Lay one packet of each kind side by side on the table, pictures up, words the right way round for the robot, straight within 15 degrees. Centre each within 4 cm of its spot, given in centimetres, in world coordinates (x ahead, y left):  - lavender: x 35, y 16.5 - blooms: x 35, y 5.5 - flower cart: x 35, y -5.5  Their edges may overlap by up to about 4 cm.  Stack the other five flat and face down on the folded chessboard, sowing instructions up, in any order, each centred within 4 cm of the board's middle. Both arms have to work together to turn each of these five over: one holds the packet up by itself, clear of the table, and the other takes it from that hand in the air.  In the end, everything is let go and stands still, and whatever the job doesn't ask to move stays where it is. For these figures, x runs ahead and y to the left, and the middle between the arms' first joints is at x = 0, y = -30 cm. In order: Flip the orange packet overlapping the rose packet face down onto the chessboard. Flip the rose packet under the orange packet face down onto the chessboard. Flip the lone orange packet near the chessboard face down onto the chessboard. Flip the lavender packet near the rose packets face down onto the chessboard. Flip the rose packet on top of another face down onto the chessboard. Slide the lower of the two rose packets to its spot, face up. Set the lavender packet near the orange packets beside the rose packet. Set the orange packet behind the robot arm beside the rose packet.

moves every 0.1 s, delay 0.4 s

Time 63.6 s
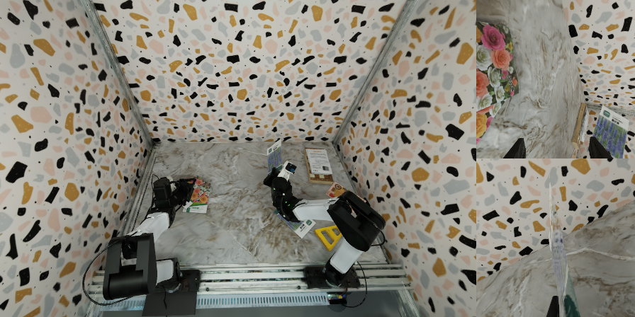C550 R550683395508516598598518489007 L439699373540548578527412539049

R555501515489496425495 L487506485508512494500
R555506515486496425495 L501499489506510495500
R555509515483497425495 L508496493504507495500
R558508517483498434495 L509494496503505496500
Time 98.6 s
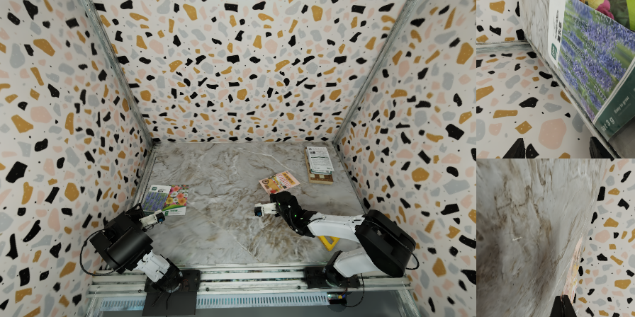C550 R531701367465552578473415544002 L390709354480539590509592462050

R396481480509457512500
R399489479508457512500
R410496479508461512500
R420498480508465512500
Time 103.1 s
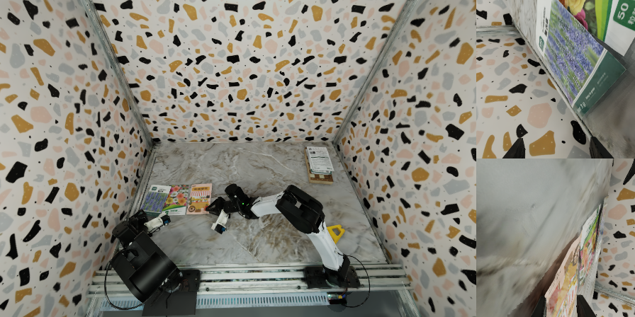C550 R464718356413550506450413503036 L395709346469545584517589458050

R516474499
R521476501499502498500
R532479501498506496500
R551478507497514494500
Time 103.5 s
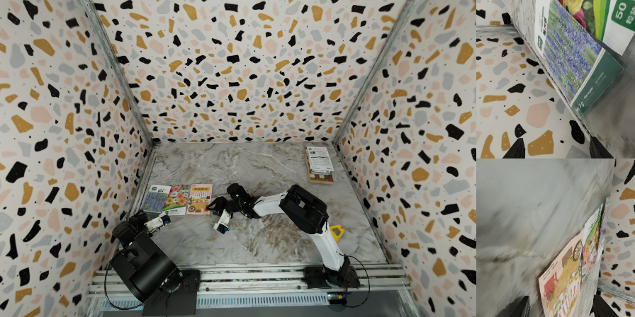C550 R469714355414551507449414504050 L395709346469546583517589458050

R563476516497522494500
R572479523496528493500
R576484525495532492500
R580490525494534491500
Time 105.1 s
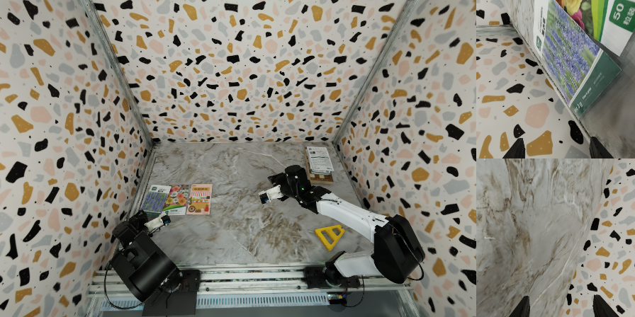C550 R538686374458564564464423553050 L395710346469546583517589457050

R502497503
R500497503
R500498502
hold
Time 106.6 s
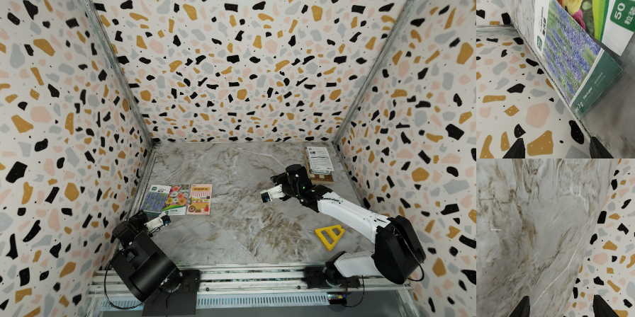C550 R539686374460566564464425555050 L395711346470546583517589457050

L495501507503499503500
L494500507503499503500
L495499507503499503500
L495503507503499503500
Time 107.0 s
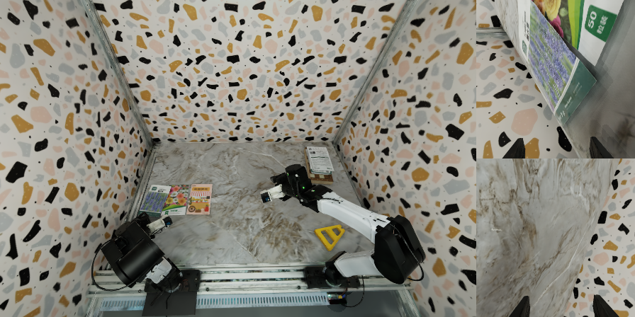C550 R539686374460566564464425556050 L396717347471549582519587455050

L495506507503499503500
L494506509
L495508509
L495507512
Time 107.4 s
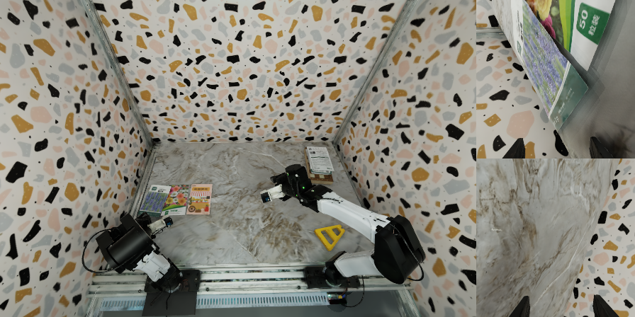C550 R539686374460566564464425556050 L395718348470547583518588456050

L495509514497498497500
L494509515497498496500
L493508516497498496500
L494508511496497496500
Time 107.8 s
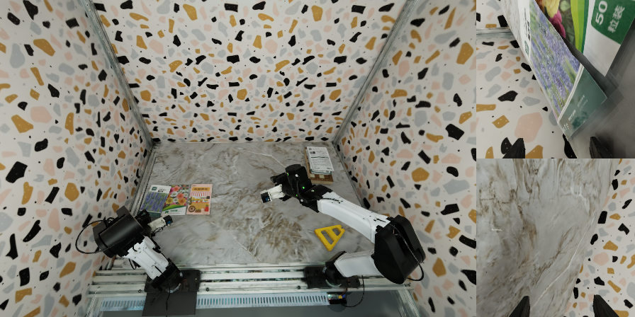C550 R539686374460566564464425556050 L393718352469542585513591460050

L496507507496498497500
L498505502497498497476
L499502499497498497476
L499498500498498497468
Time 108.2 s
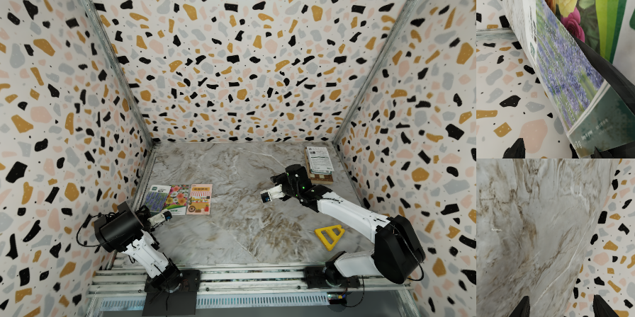C550 R539686374460566564464425556050 L391718357469542585513591460050

L499493501499499498480
L499493502499499499485
L499495502
L499493502
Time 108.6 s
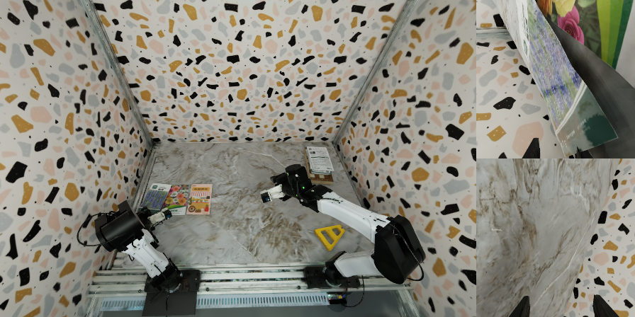C550 R539686374460566564464425556050 L391719357469545584516589458015

L498488502
L499479500501497500500
L501474497502496500499
L504477492503492500499
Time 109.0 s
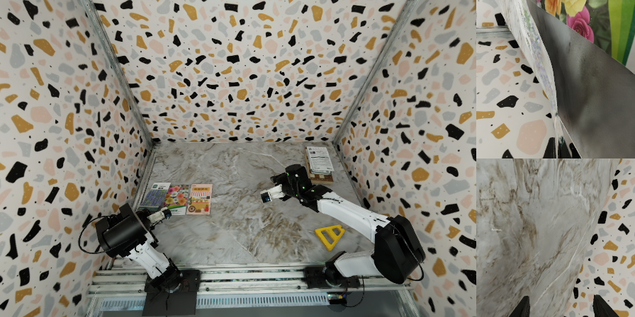C550 R539686374460566564464425556050 L392717357469546583516589457002

L508484486503490499499
L509498483502489497499
L505503484502489498499
L499502490502491499499
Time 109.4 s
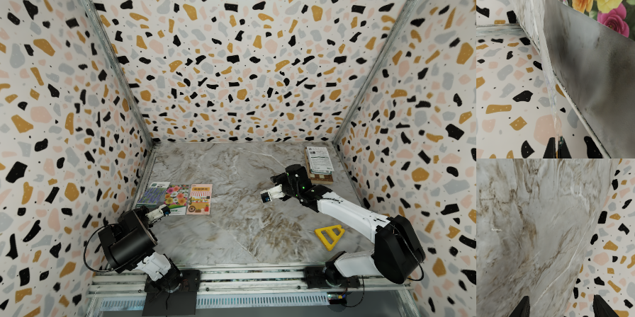C550 R539686374460566564464425556050 L392706356464539585513592463002

L496496496503493501499
L494492501503496502499
L496493502503497501499
L497495501
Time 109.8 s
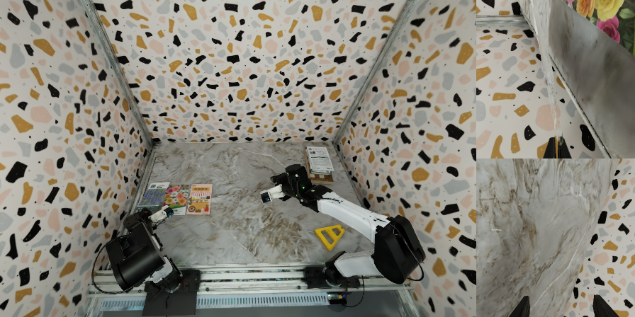C550 R539686374460566564464425556050 L395709351459541582519591464002

L498495502
L498496501
L499497501
L499498501
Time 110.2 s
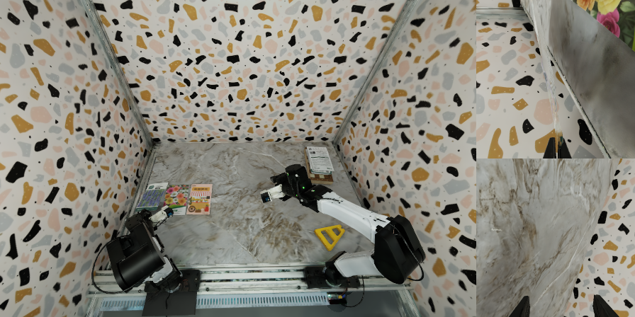C550 R539686374460566564464425556050 L394708351457539581519592466002

L499498501
hold
hold
hold
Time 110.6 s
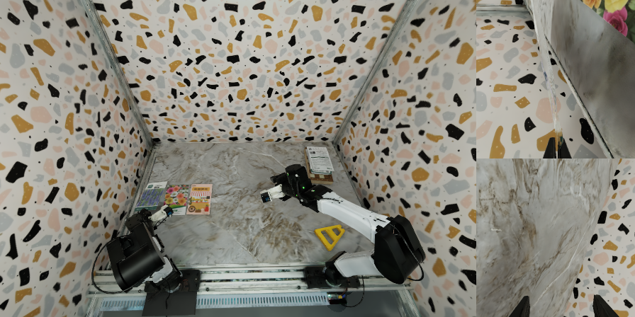C550 R539686374460566564464425555050 L394707351456538581519592467002

L499508501497501499499
L497517501494501497499
L497524501492502496499
L498525502492502497499
L499524502494502498499
L499523502495502500499
L498516502497502501499
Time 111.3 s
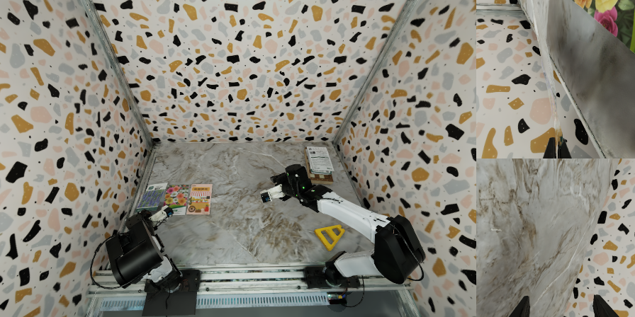C550 R539686374460566564464425555050 L394712351457544579523590463002

L499512499497501501500
L500507499496501499524
L500502501496501499524
L502498496496501499532
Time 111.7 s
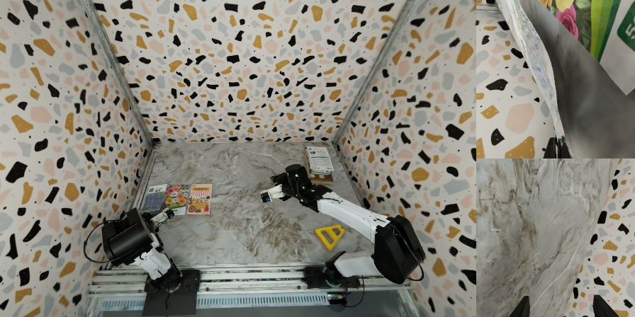C550 R539686374460566564464425555050 L393718352458548577524588459002

L503494492497501500516
L509490483496501499518
L514489476495501498511
L514494477493501496506
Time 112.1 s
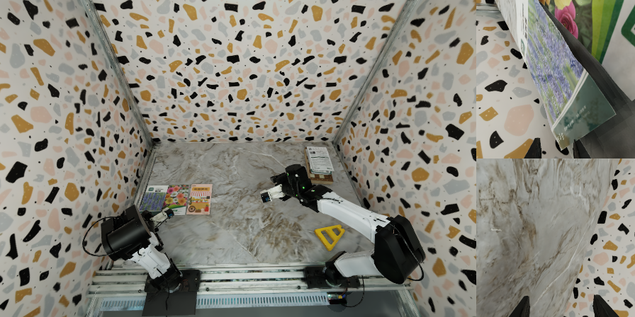C550 R539686374460566564464425555050 L393717353458548577524588459032

L513505481491502495500
L514509485489503492500
L514498489489503493500
L514470498493504495500
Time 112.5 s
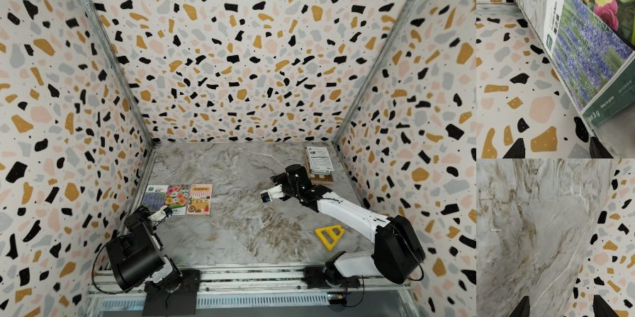C550 R539686374460566564464425555050 L393705350455539580519592465050

L516454505493505496500
L520448511491505494500
L523450513489505493500
L522448514488503492500
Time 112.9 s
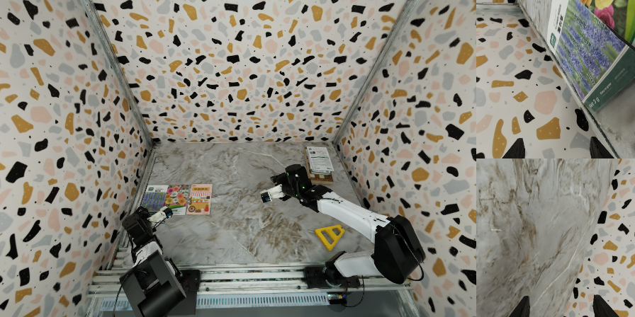C550 R539686374460566564464425555050 L396699348456542579520591463050

L520446514489502493500
L517452512489501494500
L514459510489501495500
L510476505490500496500
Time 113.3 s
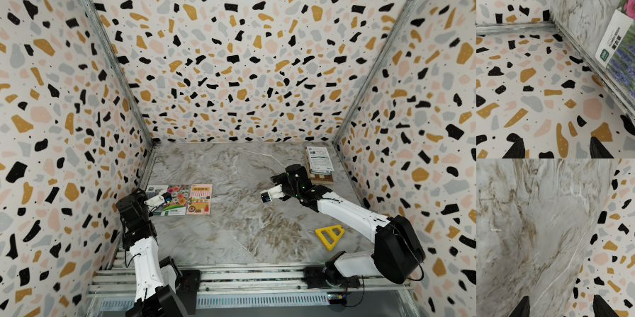C550 R539686374460566564464425555050 L402672357463540584515592463050

L506486501491499497500
L503499496492499497500
L501505495493499498500
L500507495495499498500
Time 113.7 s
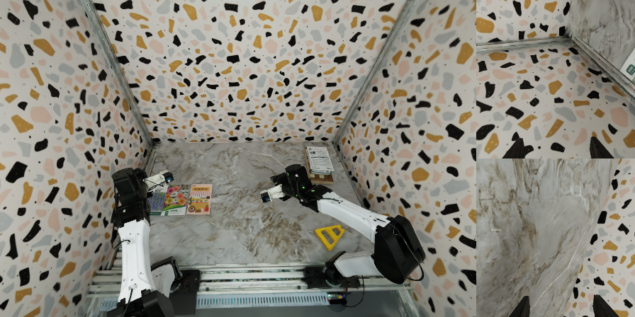C550 R539686374460566564464425555050 L407652364468544584516590459050

L500505496496499499500
L500503497497500499500
L500502498
hold
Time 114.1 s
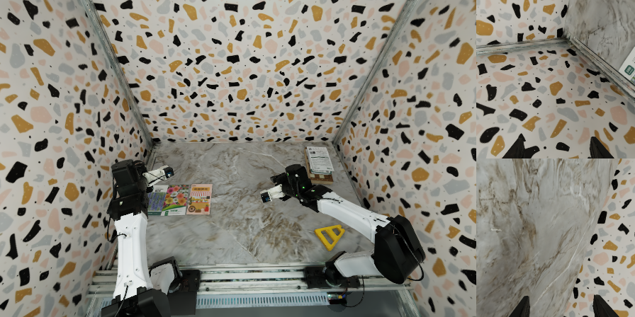C550 R539686374460566564464425555051 L407651364468548582518588455050

hold
hold
hold
hold
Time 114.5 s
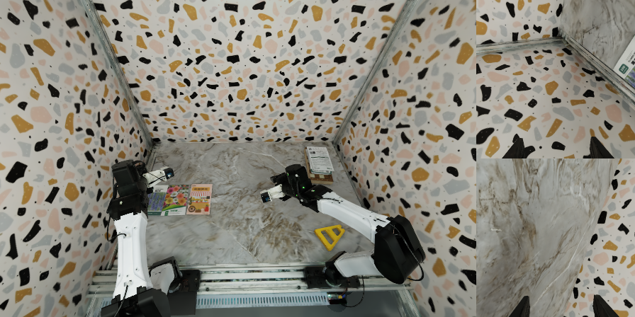C550 R539686374460566564464425555051 L407652364468550580519586453050

hold
hold
hold
hold
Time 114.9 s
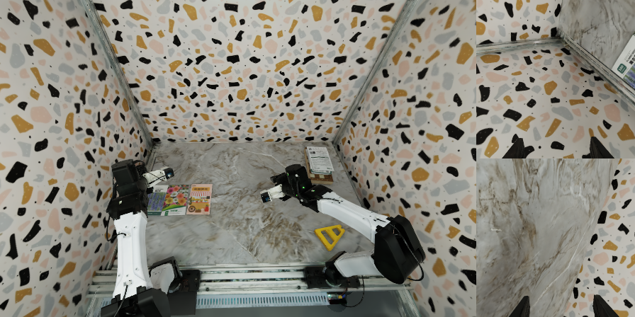C550 R539686374460566564464425555051 L407652363468551580519586453050

hold
hold
hold
hold
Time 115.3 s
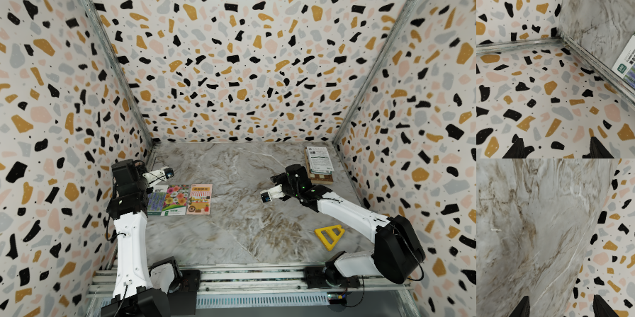C550 R539686374460566564464425555051 L407652364468551580519586453050

hold
hold
hold
hold
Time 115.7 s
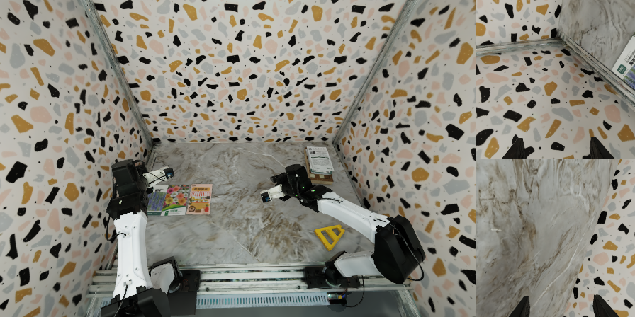C550 R539686374460566564464425555051 L408652364469551580519586453050

done
